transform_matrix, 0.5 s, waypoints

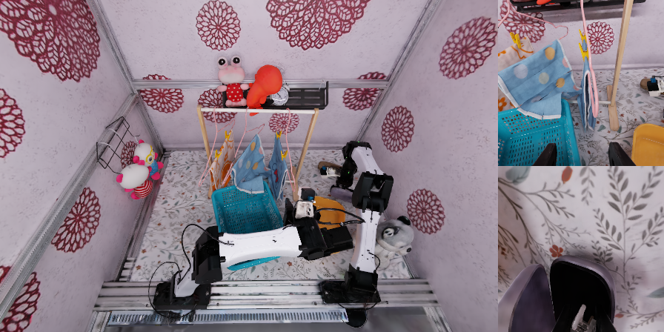R 441 -394 44, -16 3 -99, 90 -41 -16, 20. L 220 -91 294, 96 6 -28, 4 -100 -8, 46. Camera -129 63 896, 64 0 -76, -1 -100 0
right matrix: 0.408 0.898 -0.164 0.441 0.912 -0.410 0.026 -0.394 -0.044 -0.160 -0.986 0.044; gripper: 0.020
left matrix: 0.279 0.040 0.959 0.220 -0.068 -0.996 0.062 -0.091 0.958 -0.082 -0.275 0.294; gripper: 0.046

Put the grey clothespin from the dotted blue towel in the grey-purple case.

right matrix: 0.410 0.899 -0.156 0.442 0.911 -0.412 0.023 -0.394 -0.043 -0.151 -0.988 0.047; gripper: 0.015
left matrix: 0.272 0.042 0.961 0.221 -0.080 -0.995 0.066 -0.090 0.959 -0.094 -0.267 0.293
